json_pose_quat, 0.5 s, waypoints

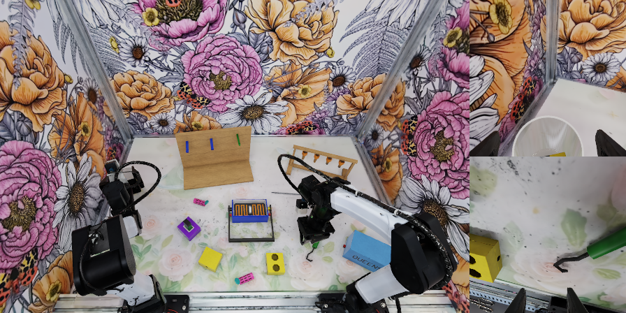R 180 -183 77, -22 14 -97, 16 -97 -17, 34. L 393 465 172, 91 38 -14, 39 -92 0, 81. Camera -134 67 880, 65 -1 -76, -1 -100 0
{"right": {"position": [0.180, -0.183, 0.077], "rotation": [0.079, -0.987, -0.091, 0.106], "gripper": 0.034}, "left": {"position": [0.393, 0.465, 0.172], "rotation": [0.128, -0.740, -0.149, -0.643], "gripper": 0.081}}

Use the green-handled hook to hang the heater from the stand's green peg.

{"right": {"position": [0.192, -0.213, 0.076], "rotation": [0.063, -0.975, 0.138, 0.165]}, "left": {"rotation": [0.129, -0.740, -0.150, -0.643], "gripper": 0.080}}
